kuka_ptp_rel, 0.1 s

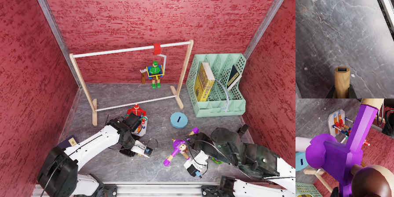R joints 62 45 59 -49 12 -106, 154 -101 293, 57 59 -58, 6 66 74, 14. L joints -36 79 54 -57 17 78, 170 116 107, -8 -32 -94, -90 42 -7, 15. Camera -119 73 890, 63 -1 -77, 0 -100 2

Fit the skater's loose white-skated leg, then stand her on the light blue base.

R: PTP_REL {A1 0.21, A2 0.00, A3 0.01, A4 0.01, A5 0.34, A6 0.10}
R: GRIP(0.0)
L: PTP_REL {A1 0.21, A2 1.45, A3 2.80, A4 -1.88, A5 2.39, A6 2.46}
L: GRIP(0.0)
